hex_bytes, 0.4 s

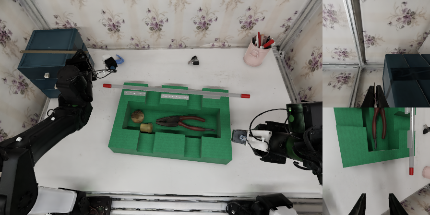R 249 546 184, -22 87 45, 18 -42 89, 32. L -298 484 477, -22 0 98, 0 100 0, 1. Camera 748, -4 88 47, 100 4 0

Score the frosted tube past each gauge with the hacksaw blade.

9B38BC8A38A67EC9ECA31A368026147839FA842FFF
